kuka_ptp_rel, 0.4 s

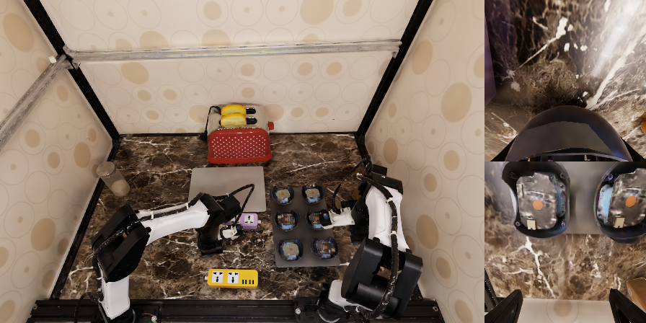R joints -25 80 62 -73 0 -115, 203 -405 120, -1 0 -100, 100 -2 -1, 86. L joints -54 114 77 -61 -4 25, 212 61 24, -3 17 -99, -97 -23 -1, 71. Camera -110 -72 903, 61 0 -79, -4 -100 -3

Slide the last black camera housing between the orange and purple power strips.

R: GRIP(86.8)
L: PTP_REL {A1 -3.56, A2 5.89, A3 8.85, A4 -2.89, A5 0.90, A6 -3.63}
L: GRIP(65.9)
